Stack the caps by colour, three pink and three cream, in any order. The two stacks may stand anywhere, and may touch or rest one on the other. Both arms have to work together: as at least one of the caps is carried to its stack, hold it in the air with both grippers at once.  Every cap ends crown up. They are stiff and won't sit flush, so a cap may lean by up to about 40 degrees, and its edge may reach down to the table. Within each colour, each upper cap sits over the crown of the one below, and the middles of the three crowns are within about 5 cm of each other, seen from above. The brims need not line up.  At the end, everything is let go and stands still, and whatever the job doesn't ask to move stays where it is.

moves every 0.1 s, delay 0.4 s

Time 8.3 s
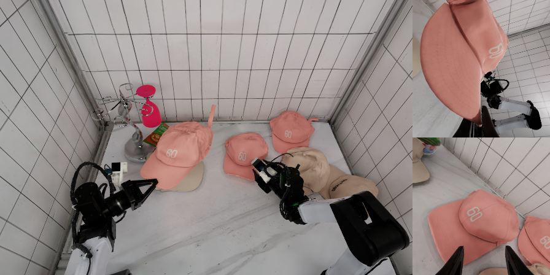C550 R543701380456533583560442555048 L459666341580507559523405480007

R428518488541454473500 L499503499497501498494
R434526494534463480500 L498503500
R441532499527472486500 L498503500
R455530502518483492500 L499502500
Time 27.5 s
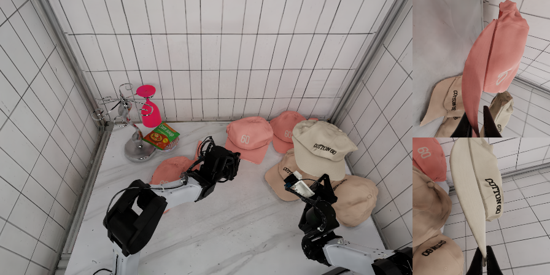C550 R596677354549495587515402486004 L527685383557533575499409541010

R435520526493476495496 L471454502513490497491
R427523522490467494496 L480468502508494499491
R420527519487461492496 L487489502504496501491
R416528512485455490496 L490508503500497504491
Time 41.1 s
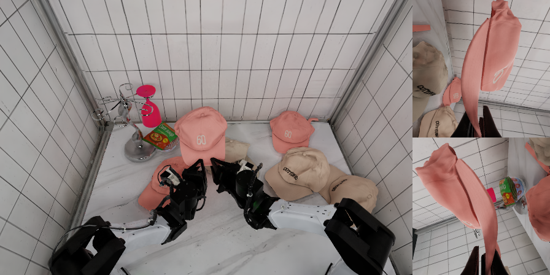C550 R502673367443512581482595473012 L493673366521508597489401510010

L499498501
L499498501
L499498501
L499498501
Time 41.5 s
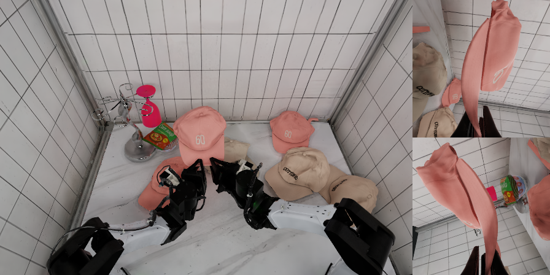C550 R501673367442512581482595474012 L492672365520508598489401510010

L499498501
L499498501
L499498501
L499498501
L499498501
L500498500500500498535
L500498500500500498535
L501502500499501502524
R497500498502498497490 L505512499497503508500
R496501498502497497490 L507516499496504510500
R497501498502497497490 L507516499496504510500
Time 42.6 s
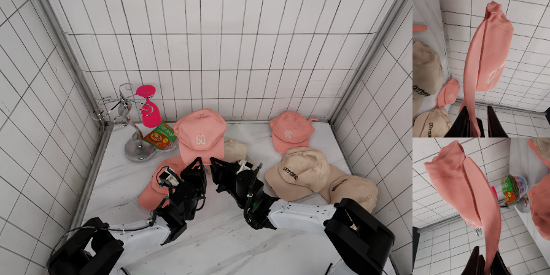C550 R502673367444511582478594473011 L491668366517502598479402506043

R497501498502497497490 L505515500496503509500
R497502498501498497490 L505514500496503508500
R497502498 L502511492497503505500
R499502499 L499507484498502503500
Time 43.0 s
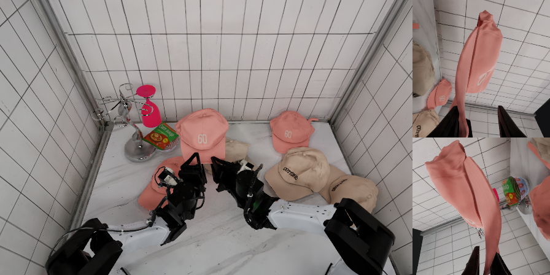C550 R502672367445511583478594473010 L491668366517502599480402505043

R499502500 L495503474
R499502500 L493499467
L490497468
R500502500 L488500472500497499500
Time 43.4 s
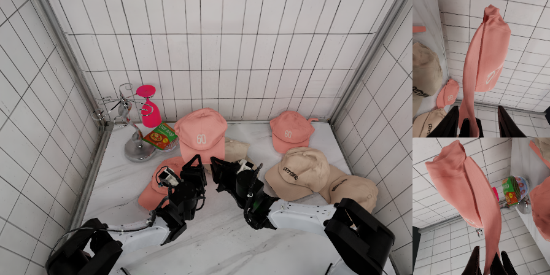C550 R502672367444510582480595474010 L492671364519506598487401509043

R500503500 L481502476500497508512
R500503500 L475502478501498516512
R500503500 L465502490503501531519
R500502500 L461504501504504544513
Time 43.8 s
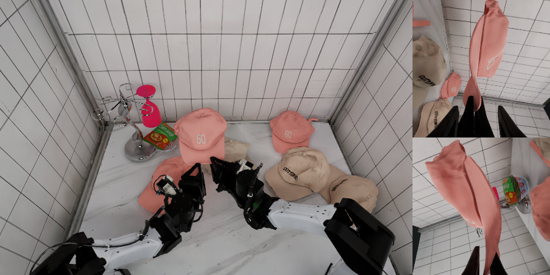C550 R502672367444510582480595474010 L492669354523505597487401509043

L456511508505508556519
L459516506504513563513
L464518497505518566519
L468520490505522567513
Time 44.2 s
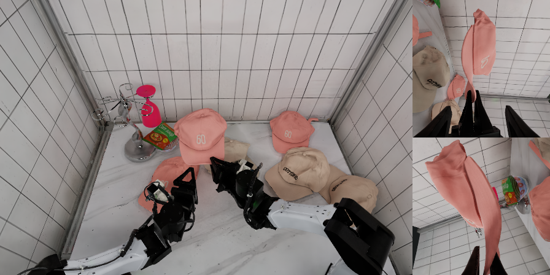C550 R502673367444511582481595474010 L482666350521505598507400504067

L472520481506525567506
L474521475507527566500
L476522468507528562500
L477522464508529558500
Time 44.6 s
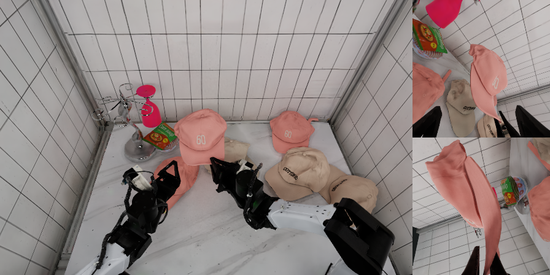C550 R502673367444511582481595474010 L464666353522513597562422496091

L479519466506525543500
L481514470504523530500
L490509476503519516500
L495500480503516508500
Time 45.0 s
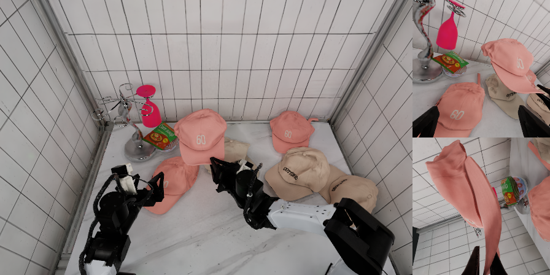C550 R502673367444511582481595474010 L449668346526522594594473480091

R495507497 L505494487504514503500
R490514495500499500490 L509492492504511502500
R480525490499494499490 L509493496503507501500
R473531487499490499490 L506494498502504500500
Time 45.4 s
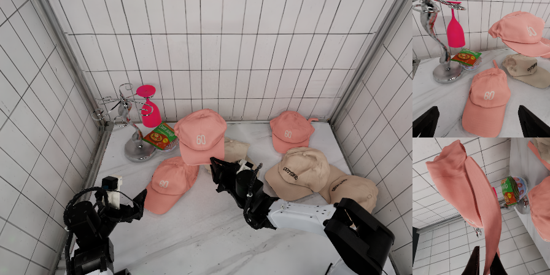C550 R502673367444511582481595474010 L438673338530528591595496470091

R470529484498479499490 L504494499502502500500
R467525481497470498490 L503493500
R471520480497467499490 L502494500
R475518480498467500490 L501494500
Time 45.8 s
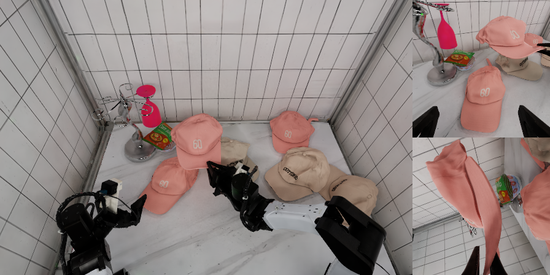C550 R497681365441515579484594471010 L440672337537527589593498462091

R484522483499476500490 L501496500
R489524485500483501490 L500497500
R493514490502489501490
R498504494503494502490
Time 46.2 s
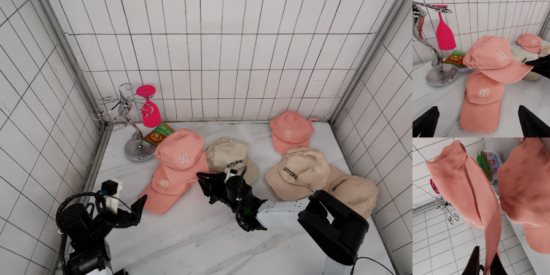C550 R488690360422521559496592462010 L441671336538526589592499461091

R500497496504496502490
R502495498504498502490
R503498499503499501490
R503500499
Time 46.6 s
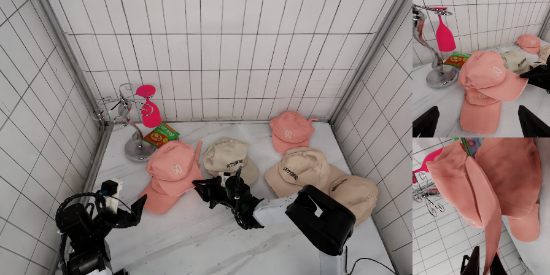C550 R485698357416524548502591458010 L441671336538525589592499461091

R503501499
R503502499
R502502499
R501502500
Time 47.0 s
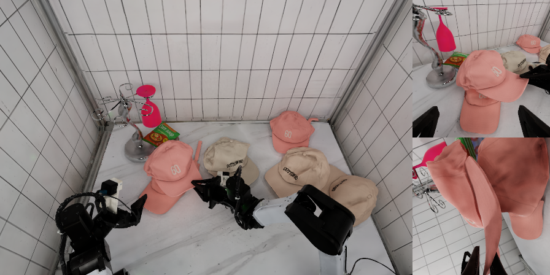C550 R485696357414521547500592460010 L441671336538525589592499461091

hold
hold
hold
hold
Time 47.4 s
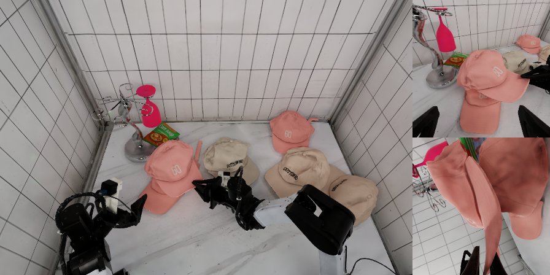C550 R486696357414520547501592461010 L441671336538525589592499461091

R501510500504500500490
R501518500508500500490
R501520499508501500490
R501517500508501500490
R500505501510501502490
R500504502509502502490
R500504501508502502490
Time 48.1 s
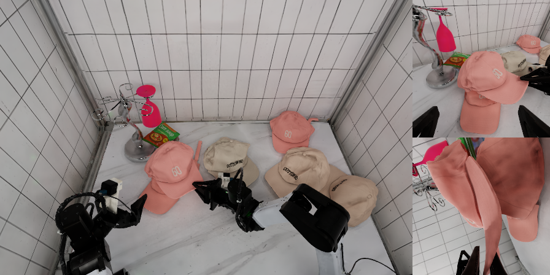C550 R486703356414520547502593464010 L441671336538525589592499461091

R500501502506502502490
R500501501504502501490
R500502501503501501490
R500503500
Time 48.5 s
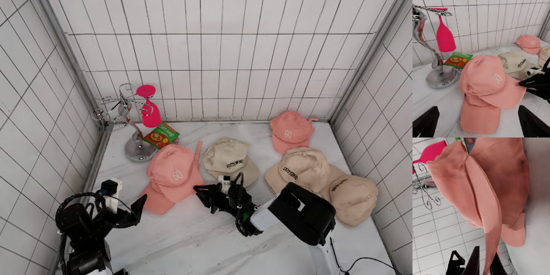C550 R486706357414516549501596471010 L441671336538525589592499461091

R500505500
R500505500
R500504500
R500504500
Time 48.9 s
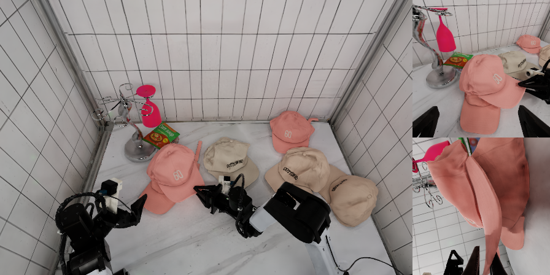C550 R487707357414513550500597475010 L441671336538525589592499461091

R500503500500501500514
R500502501500501500510
R500503501499501499528
R500506500498501498518
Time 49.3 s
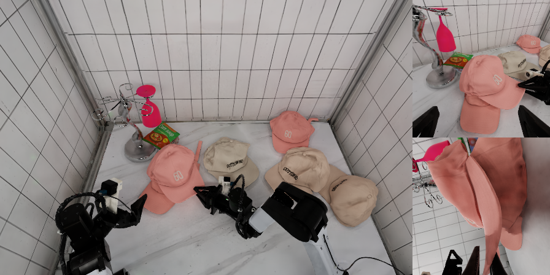C550 R487708357414512550500597475010 L441671336538525589592499461091

R500507500498501498530
R500507500498501498521
R499506500498501498511
R499506499
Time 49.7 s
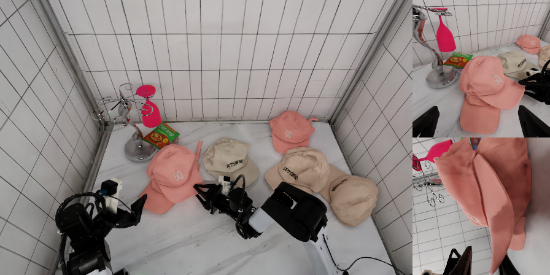C550 R486707357414511550498597477038 L441671336538525589592499461091

R499505499
R498503499
R499501499
hold
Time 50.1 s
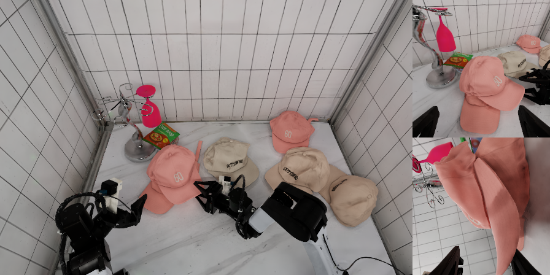C550 R487707357415512551499597476059 L441671336538525589592499461091

hold
R499498500
R499498500
R499498500
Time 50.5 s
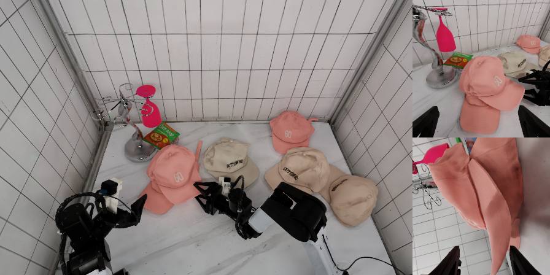C550 R487709357415514551500597475059 L441671336538525589592499461091

hold
R500498501
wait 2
R506498496
R513498492
R522498487
R527494484
R526484486503500503500
R523476489505500505500
R522466495506502501500
R522461499507504495500
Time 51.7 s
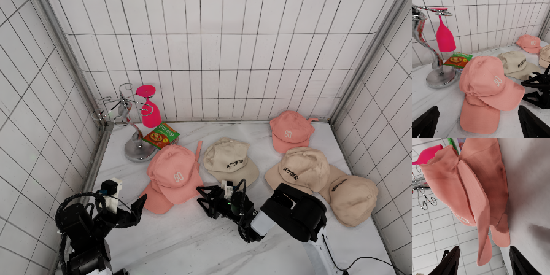C550 R491714353416519550504596471059 L441671336538525589592499461091

R522466509510507481500
R523481517511511468500
R529509518509513453495
R535527517508513444495
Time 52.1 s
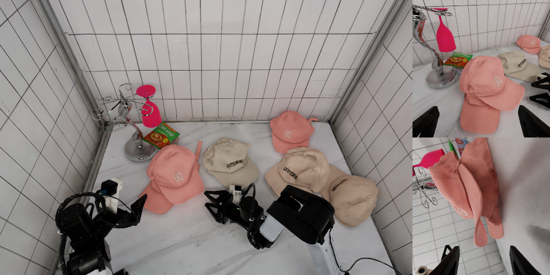C550 R498708350416518552504596473059 L441671336538525589592499461091

R543536509507510438494
R549537502506507435500
R555531497506503433500
R558523495506500433500
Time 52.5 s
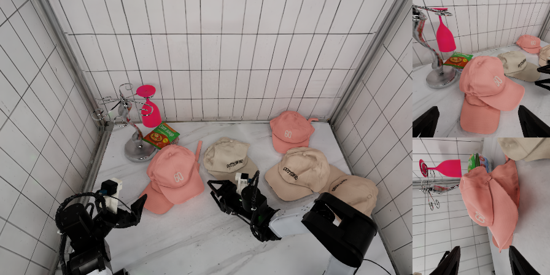C550 R503699356430532564530594485054 L441671336538525589592499461091

R561515492505497432500
R563509490504494432500
R564503488502491432500
R564498487501490432500
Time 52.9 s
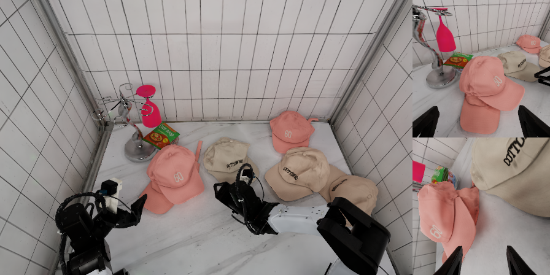C550 R514708357462560570578562489052 L441671336538525589592499461091

R562492487500488432500
R560488487498487432500
R558488488496485431500
R555488489494485430500
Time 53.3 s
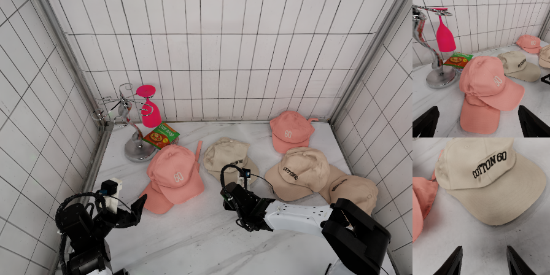C550 R528712355498570571600504499052 L441671336538525589592499461091

R552494494493484429500
R548498499492483430500
R545510508493486441500
R544521514494490452500
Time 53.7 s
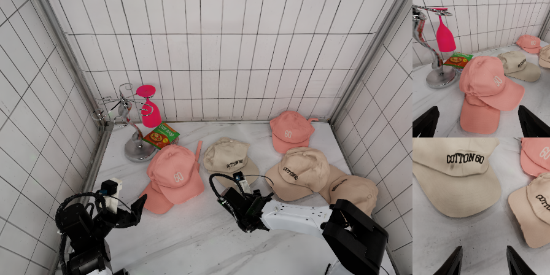C550 R541709352529563573583446514052 L441671336538525589592499461091

R536521517497494468500
R527514518500497481500
R513502513503498490500
R507496508504499494500
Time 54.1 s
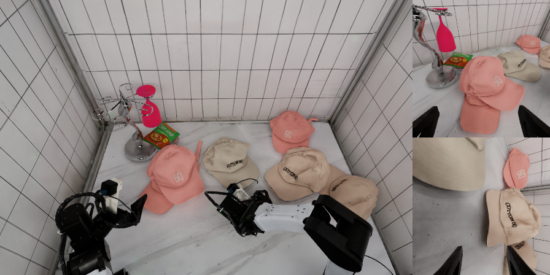C550 R553714353548546575536412530052 L441671336538525589592499461091

R506496502502500495500
R508498498501501496500
R510500496500502496500
R511500496500502496500
